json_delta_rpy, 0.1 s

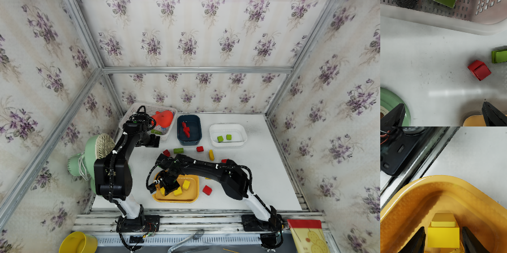R 147 189 45, -29 40 -87, 81 58 0, 43. L 369 287 141, 26 -1 -97, -5 -100 0, 89. Camera -123 64 889, 64 -1 -77, -1 -100 1

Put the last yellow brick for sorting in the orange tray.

{"right": {"position": {"x": 0.2, "y": -0.5, "z": 4.7}, "grip": 0.47}}
